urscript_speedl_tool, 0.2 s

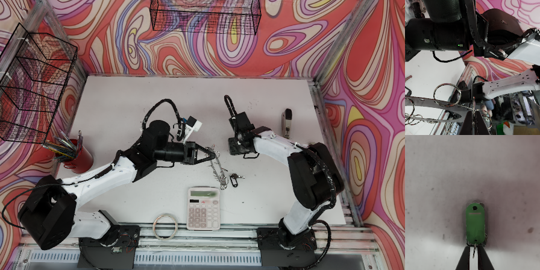R 155 898 462, -6 93 36, 99 1 15, 7. L 34 704 332, 98 21 0, 20 -91 -38, 2. Camera 932, 1 87 50, 100 -1 0

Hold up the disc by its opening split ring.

speedl(in_tool([0.002, 0.000, 0.000, -0.01, 0.02, -0.01]), a=5) # right
rq_move(235) # right
speedl(in_tool([0.000, 0.000, 0.000, 0.00, 0.00, 0.00]), a=5) # left
rq_move(255) # left
